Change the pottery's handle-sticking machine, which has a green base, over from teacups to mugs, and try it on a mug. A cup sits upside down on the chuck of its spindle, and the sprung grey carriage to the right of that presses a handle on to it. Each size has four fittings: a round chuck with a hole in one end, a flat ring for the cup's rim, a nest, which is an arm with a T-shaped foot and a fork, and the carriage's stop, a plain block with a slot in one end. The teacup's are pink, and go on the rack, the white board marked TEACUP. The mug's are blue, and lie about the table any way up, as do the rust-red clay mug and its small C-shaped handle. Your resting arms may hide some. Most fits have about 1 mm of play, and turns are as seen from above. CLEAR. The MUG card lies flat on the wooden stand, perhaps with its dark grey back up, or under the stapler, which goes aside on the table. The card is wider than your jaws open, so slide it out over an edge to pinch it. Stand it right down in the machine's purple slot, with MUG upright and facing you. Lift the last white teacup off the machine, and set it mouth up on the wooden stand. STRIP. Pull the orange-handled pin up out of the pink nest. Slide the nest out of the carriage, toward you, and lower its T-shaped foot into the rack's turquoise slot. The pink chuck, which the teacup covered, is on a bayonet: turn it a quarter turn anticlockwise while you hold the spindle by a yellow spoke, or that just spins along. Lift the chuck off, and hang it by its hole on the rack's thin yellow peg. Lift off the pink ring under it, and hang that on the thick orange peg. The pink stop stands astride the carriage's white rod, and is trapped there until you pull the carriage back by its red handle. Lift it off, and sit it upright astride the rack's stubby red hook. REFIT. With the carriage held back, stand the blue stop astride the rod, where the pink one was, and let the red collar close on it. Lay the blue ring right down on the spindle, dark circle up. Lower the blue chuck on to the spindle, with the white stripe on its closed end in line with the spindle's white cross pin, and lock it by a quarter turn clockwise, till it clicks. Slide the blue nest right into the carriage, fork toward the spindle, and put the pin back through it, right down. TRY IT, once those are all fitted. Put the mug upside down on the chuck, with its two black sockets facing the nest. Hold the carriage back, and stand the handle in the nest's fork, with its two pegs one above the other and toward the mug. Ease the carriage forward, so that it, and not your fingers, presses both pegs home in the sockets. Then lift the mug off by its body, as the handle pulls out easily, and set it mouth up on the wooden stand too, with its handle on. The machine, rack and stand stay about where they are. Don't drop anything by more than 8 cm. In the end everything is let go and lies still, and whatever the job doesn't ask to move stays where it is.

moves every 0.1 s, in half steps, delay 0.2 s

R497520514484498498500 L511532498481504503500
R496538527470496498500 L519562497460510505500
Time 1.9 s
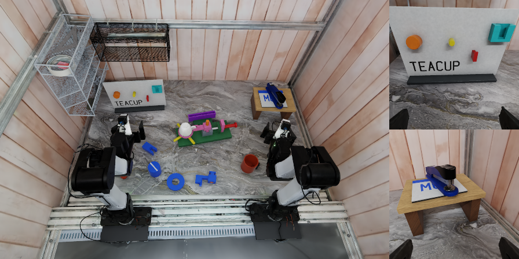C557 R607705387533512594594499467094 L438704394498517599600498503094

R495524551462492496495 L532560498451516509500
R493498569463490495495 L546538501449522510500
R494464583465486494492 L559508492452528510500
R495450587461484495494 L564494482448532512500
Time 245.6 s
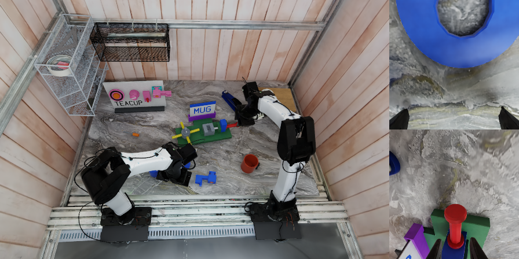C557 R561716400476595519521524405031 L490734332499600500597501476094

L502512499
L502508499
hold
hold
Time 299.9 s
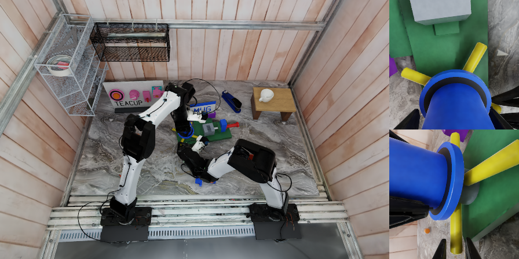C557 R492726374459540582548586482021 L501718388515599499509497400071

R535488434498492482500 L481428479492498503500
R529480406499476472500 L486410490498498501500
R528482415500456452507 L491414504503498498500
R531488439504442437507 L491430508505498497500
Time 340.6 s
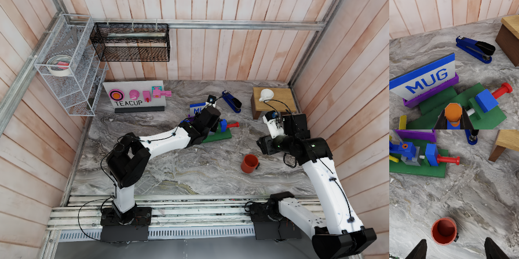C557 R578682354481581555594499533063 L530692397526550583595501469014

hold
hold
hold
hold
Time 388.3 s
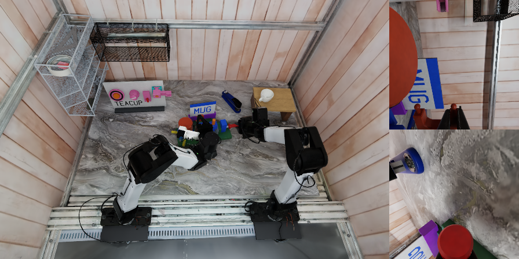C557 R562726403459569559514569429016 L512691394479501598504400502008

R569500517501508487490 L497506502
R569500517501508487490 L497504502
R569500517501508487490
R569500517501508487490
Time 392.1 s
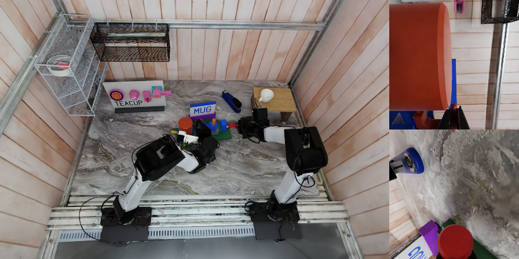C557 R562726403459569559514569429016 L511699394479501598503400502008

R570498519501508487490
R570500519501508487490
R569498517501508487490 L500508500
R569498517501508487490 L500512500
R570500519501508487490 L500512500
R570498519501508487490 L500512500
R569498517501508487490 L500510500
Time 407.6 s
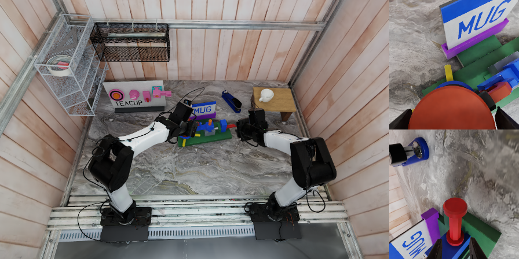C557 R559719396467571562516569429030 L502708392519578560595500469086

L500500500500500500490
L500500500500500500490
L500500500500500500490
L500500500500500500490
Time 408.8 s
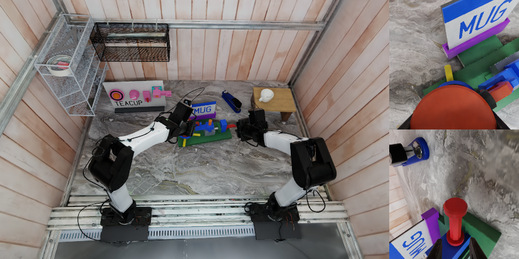C557 R559719396467571562516569429030 L501708392519578560595501469066

hold
L499490496498500501500
L496482491495500503500
L495470492
L496462491
L496454491
L495446492
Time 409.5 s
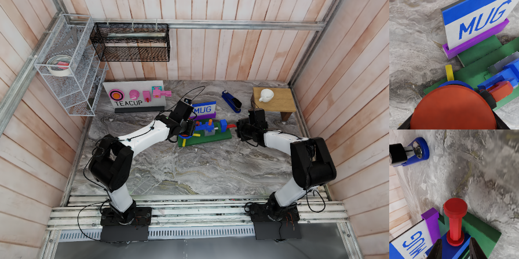C557 R559719396467571562516569429030 L501706392518579559595501469066

L495442492
L495438492
L496434493
L496430493
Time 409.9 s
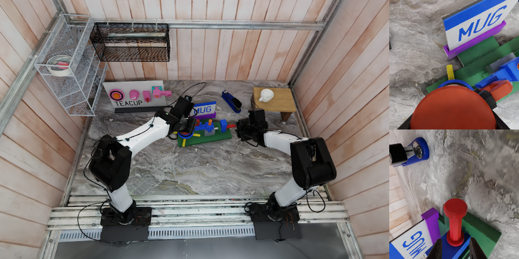C557 R559719396467571562516569429030 L501702392517580557595502469066

L499424498508500495500
L499426498508500495500
L499442498508500495500
L499454498508500495500
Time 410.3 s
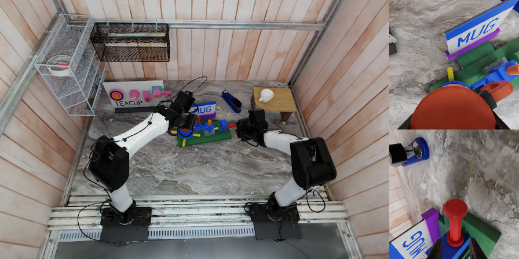C557 R559719396467571562516569429030 L502696393518580557595501469066

L497468495507500496500
L496474493
L496474493
L496474493505500497500
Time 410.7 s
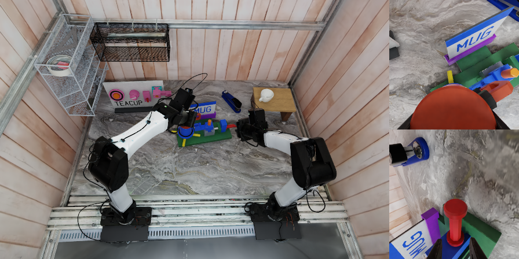C557 R559719396467571562516569429030 L502692393518579558595501469066

L497476495
L498486497
hold
L499504498
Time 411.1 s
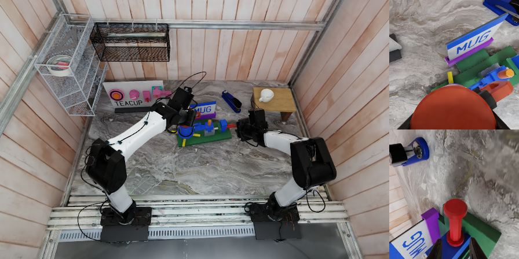C557 R559719396467571562516569429030 L502688393520577560595500469066

L500506500
L500504500
L500504500
L500504500
hold
L500504500
L500504500
hold
hold
L500504500
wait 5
R494506473483484497510 L530482506509524499500
R488514446468470495510 L563460511518550498500
R482492428458452494520 L594440519533574495500
R479468421456442498515 L617424528548590493500
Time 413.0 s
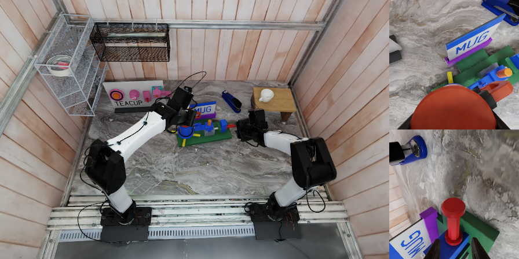C557 R559719394465573559517566427037 L503688392522577560594501465066

R476432413455434508525 L626426527561598491500
R476412398453428516518 L630434522569602493500
R477390386455428527523 L623446508578602494500
R476378377455432534514 L614460495582600497500
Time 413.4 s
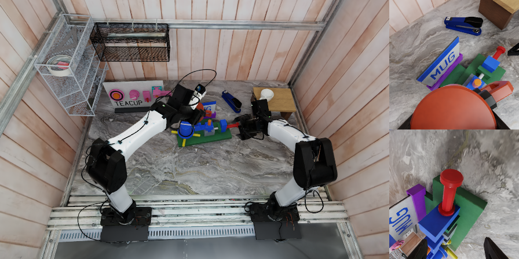C557 R556711389453580537535555425066 L516681394546566559574509433066

R477376378460440541508 L599472480587596498500
R480374386464448543500 L592468473593594496500
R484388403469460540500 L579464460600588492500
R487398418474470536500 L569460452605586488500
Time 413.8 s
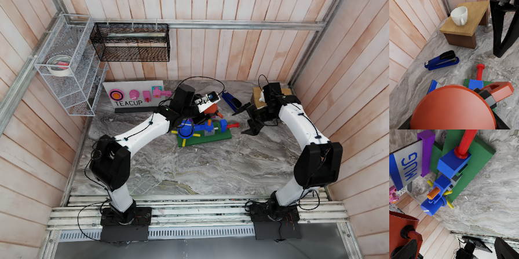C557 R555687379434574514548556432085 L530679392572547550537535414066

R488422438479478530500 L555462442608580486500
R492440455482486524500 L546462436612578484500
R492470469482490517500 L533468426613572483500
R493488478483494511500 L524470420615570482500
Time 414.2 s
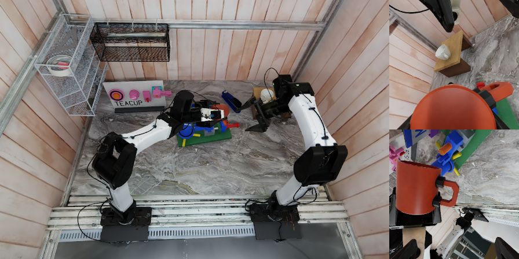C557 R554670371423564502549561437085 L538679384590527534506569428066

R495500484484496508500 L512480416612564481500
R495502489486496507500 L503486414610560478500
R495504492487496506500 L496498421597550480500
R496504493487498506500 L493504428584544483500
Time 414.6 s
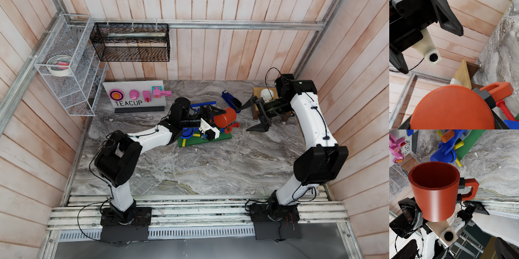C557 R554667369421561499548561437085 L540678372599507509495597476066

R497502495490498507500 L491504443565534486500
R498498497493500504500 L491506458547526488500
R498496497 L494508473529516493500
L496512486517510496500
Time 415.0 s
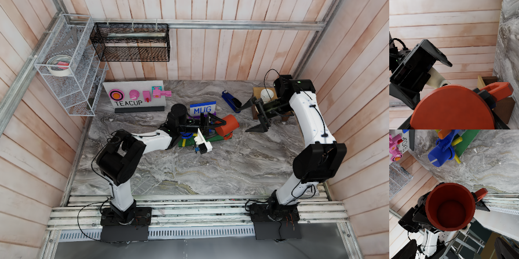C557 R553668368419559496547560435085 L539679364600500493501599510066

L497510492509506499500
L498510497504506499500
L498514497
L499514498
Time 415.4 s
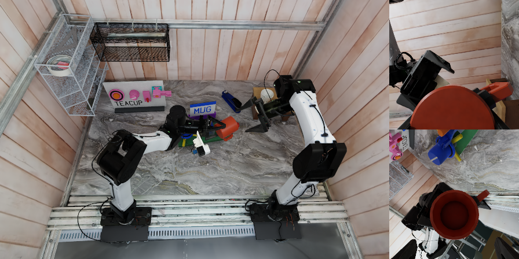C557 R553667368419558495547559435085 L539679362599498490504598517066

L499512498
L499508498
hold
hold
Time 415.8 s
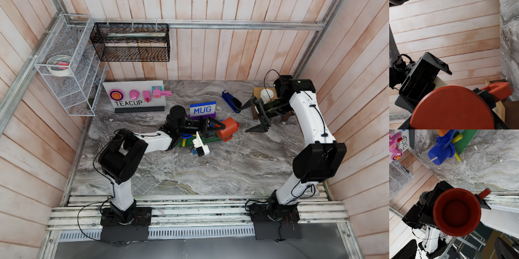C557 R553667368419558495547559435085 L539680362599498488504598517066

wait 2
R492514498499498506500
R482526498499498513500
R466536496499498513500
R460534498502498511500
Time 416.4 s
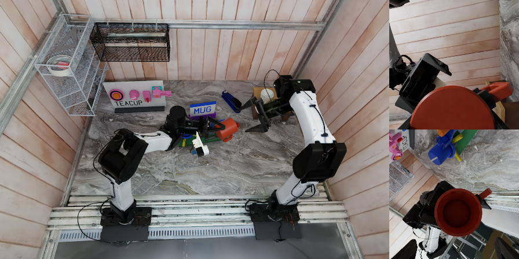C557 R553668368418558495546559434085 L538680362599498488504598517066

R463514498507498507500
R467502500510500508500
R474500500509500506500
R474504498507500503500
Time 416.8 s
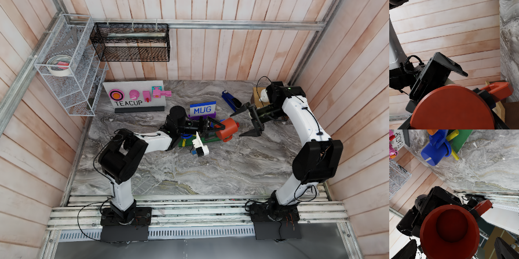C557 R548675368417554492545559432085 L538680362599498488504598517066

R479502497
R483502497
R485502495
R484504494
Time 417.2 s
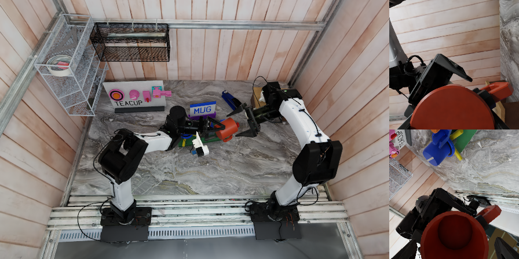C557 R545676368416554493544560433085 L538680362599498488504598517066

R481506493
R482506495
R488502496
R495500496
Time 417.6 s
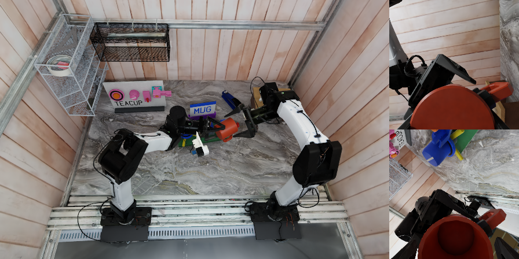C557 R543677368416553493543560433085 L538680362599498488504598517066

R498498497
R498498494
R498498494
R498498494
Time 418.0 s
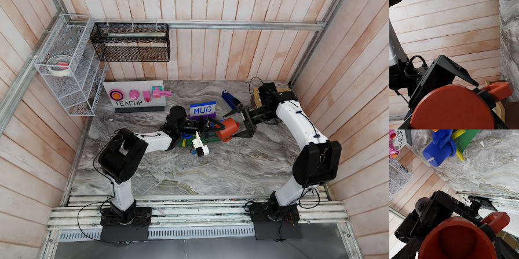C557 R542677368416553493543560433085 L538680362599498488504598517066

R498498494
R499500496
hold
hold
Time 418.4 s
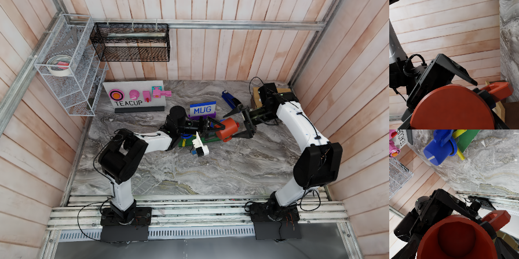C557 R542677368415553494543561434085 L538680362599498488504598517066

hold
hold
R500502500500500500495
R500502500500500500495
R500502500500500500490
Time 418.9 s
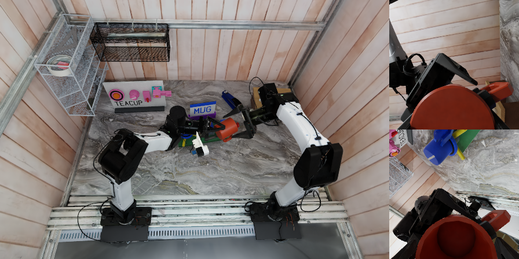C557 R542677367415553494543562434083 L538680362599498488504598517066

R500500500500500500490
R500500500500500500490
R500500500500500500490
R500500500500500500490
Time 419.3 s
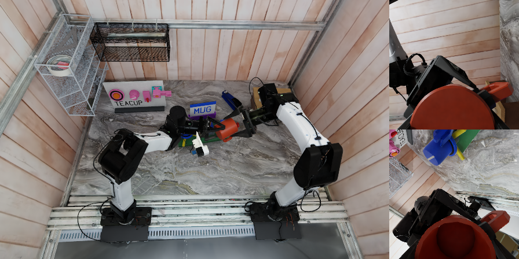C557 R542677367415553494543562434070 L538680362599498488504598517066

R500500500500500500490
R499498503503500501490
R499498503503500501495
R501498502503500501495
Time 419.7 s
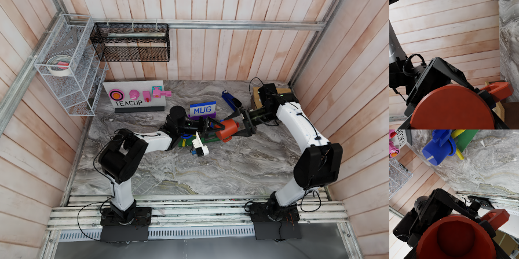C557 R542677367416553494543561433066 L538681362599499487504598517066

R499498503503500501495
R499498503503500501505
R501500502
hold
L500498500500498500515
L500496500500498500515
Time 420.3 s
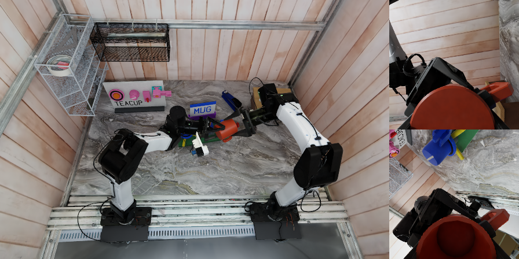C557 R542677367416553494543561433066 L538681362599499487504598517066

L500498500500498500510
hold
R499498496
R499498496
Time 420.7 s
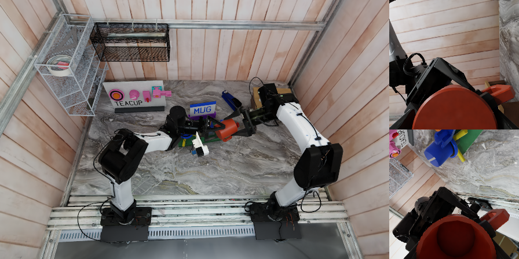C557 R542677368416553495543563435066 L538681362599499488503599516080

R499498496 L481496496502504499500
R499498496 L461496492502508499500
R513496498502496496500 L439494495503508498500
R529496500510494493500 L423488500505506497500
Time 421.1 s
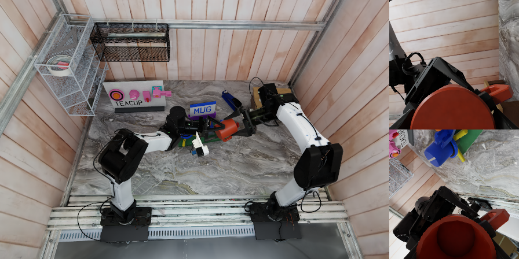C557 R542677368416554495543563435066 L537682362599499488503599515080

R555504519524494486500 L429486501505504497500
R579514539536496479500 L441488501505502497500
R608524563547498469500 L465488494503504498500
R629532576553500460500 L485490491503506498500
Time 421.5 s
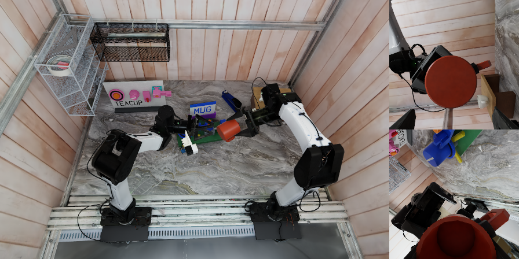C557 R546677368417556497546565439066 L527682365600499490503599515080

R645536586555498452500 L495490489504506499500
R653540591554498443500 L498490489504506499500
R657536598550496438500 L497492492504506499500
R661532600549496432500 L497494492504504499500
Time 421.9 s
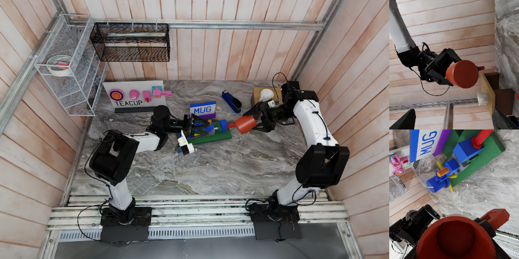C557 R569681379431570518558569456066 L524681365600498490503599515080

R667526605545496430500 L498494494
R671522608542498425500 L498494497
R673514614538500423500
R675508617535504419500
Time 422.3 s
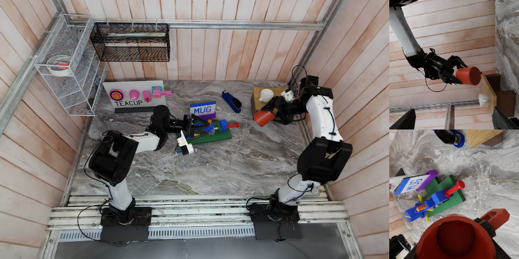C557 R589684390451581533575558468066 L524681364599498489504599516080

R672500626533510416500 L499504503
R669492633533516416500
R635490643530518423500
R604490652530518430500
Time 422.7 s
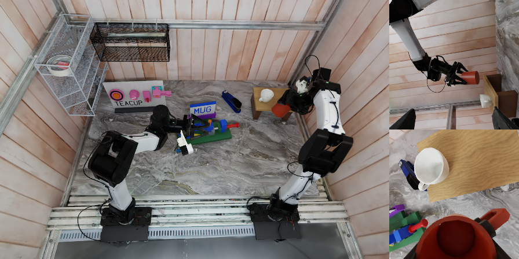C557 R612686405482587546591533475066 L523680364599498488504598517080

R557498642527514446500
R513504628526508459500
R498522585516504473500
R506536549508506483500
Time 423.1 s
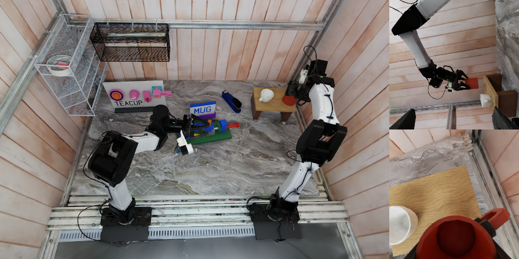C557 R624688425510582556596507473066 L523680364599498488504598517080

R521526529507508488500
R526524521506508491500
R524512522506508491500
R524506525507508493500
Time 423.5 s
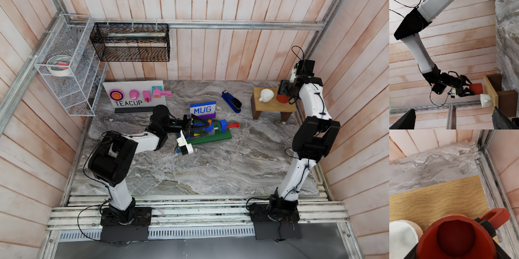C557 R620692428512582556597503474066 L523680364599498488504598517080

R523504523507508493500
R523504523507506493500
R519504521506506494500
R514506515503504498500
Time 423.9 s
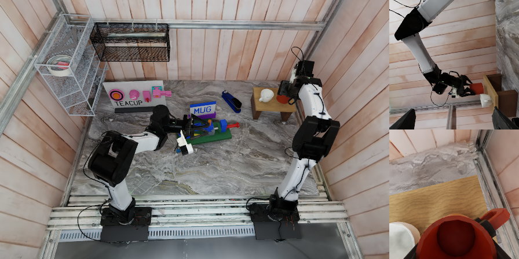C557 R621692429515580558596502473066 L523680364599498488504598517080

R510502508
R506494506
R502488503
R499490503
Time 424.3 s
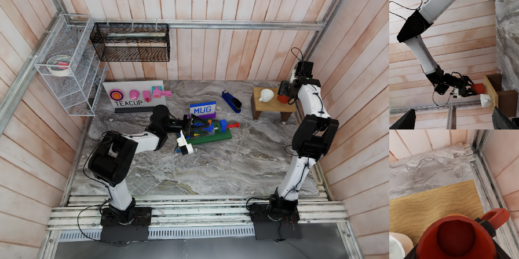C557 R623695431517580558596500472066 L523680364599498488504598517080

R498492501
R497496499
R497496499
hold
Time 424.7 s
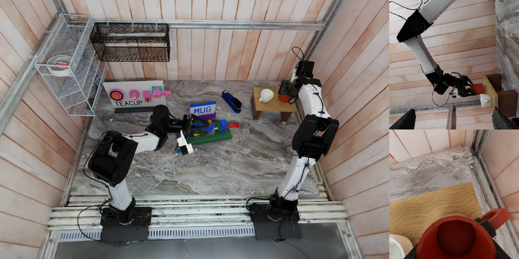C557 R624693431517579559596500472066 L523681364599498488504598517080

hold
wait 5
R499512498497504502500
R498520497495506503500
R499526498494508506500
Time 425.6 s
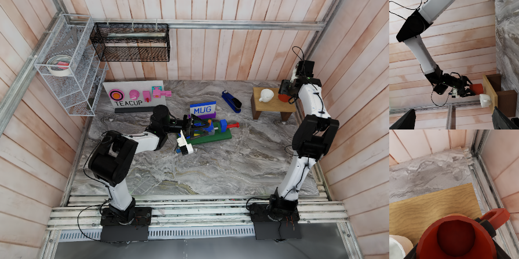C557 R624693431517579559596501471066 L523681364599498488504598517080

R501526497493506504500
R502530499493506504500
R501532497494504502500
R502528499494504502500
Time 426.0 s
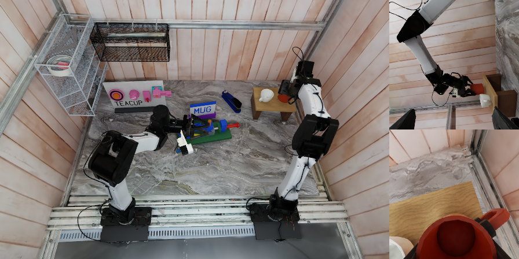C557 R624695431517580557595503469066 L523681364599498488504598517080

R502530499
R503534498
R503532498
R502530496
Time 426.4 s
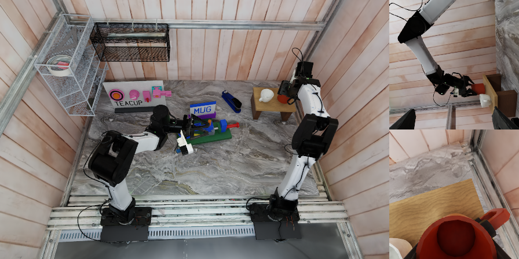C557 R624696431516581557595504468066 L523681364599498488504598517080

R502530496
R502530496
R502528496
R501526497
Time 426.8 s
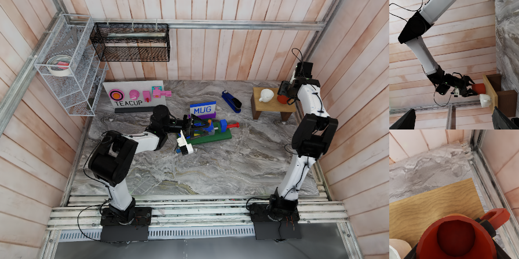C557 R624696431516581557594504467066 L523681364599498488504598517080

R501522497
R502516499
R503516498
R502516496
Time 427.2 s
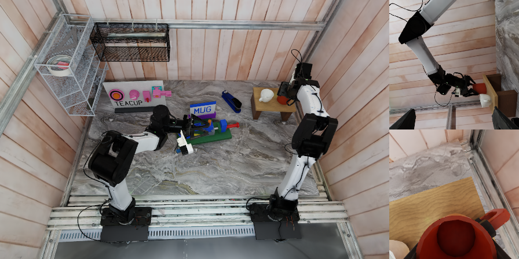C557 R624698431517581556594503467066 L523681364599498488504598517080

R499514496
R499514496
R499514496
R499514496
R499514496
R499514496
R499514496
R499514496496500501514
R499514496496500501514
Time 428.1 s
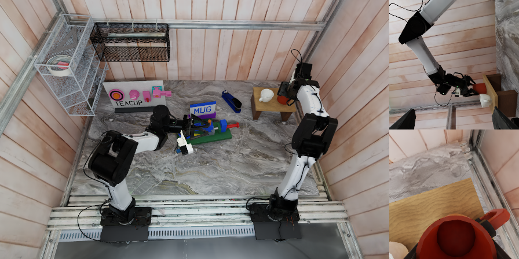C557 R624698432517580557594503467066 L523681364599498488504598517080

R499508496497500499510
R499482498
R499464503509500499500
R501462504509498499500
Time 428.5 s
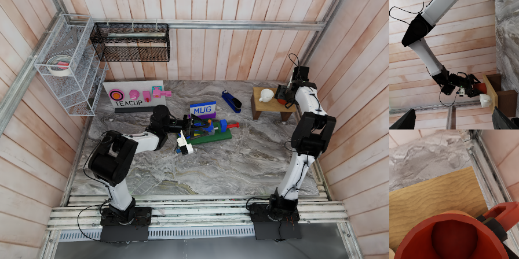C557 R624704430517584552594502466079 L523681364599498488504598517080

R495454489506500501500
R490444473503500501500
R485426455
R481414443501500502500
R481410438
R478416438
